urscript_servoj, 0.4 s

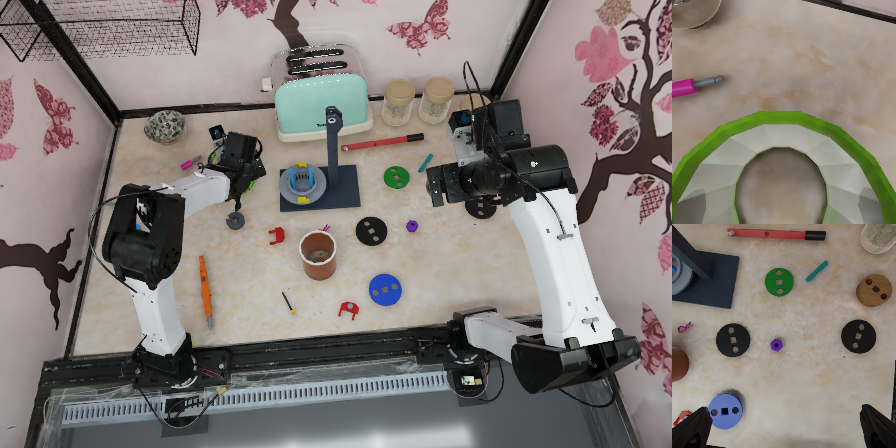R joints 7 67 82 -76 -1 -3, 256 -279 287, 50 7 -87, 15 -99 0, 96. L joints -19 117 73 -9 -27 -32, 487 202 64, 67 25 -70, 35 -94 0, 95. Camera -133 -28 915, 45 -3 -89, -8 -100 -1
servoj([0.1264, 1.1731, 1.4354, -1.3178, -0.0200, -0.0481]) # right
rq_move(0) # right
servoj([-0.3351, 2.0336, 1.2690, -0.1544, -0.4794, -0.5569]) # left
rq_move(2) # left

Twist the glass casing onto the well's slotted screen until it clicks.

servoj([-0.3321, 2.0344, 1.2704, -0.1528, -0.4725, -0.5512]) # left
rq_move(125) # left
